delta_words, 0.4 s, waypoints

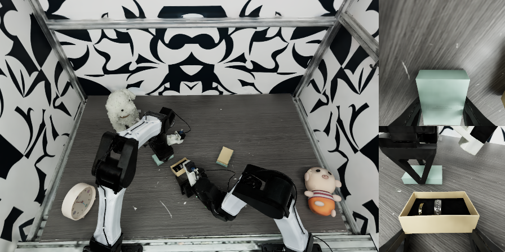R -7 864 406, -53 36 77, 82 -1 57, 75. L -109 857 487, -1 100 -1, 57 -1 -82, 50. Camera 876, 1 80 60, 100 -1 0

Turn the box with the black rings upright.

R right 0 tipaway 0 open 16 L left 1 tipaway 0 open 18
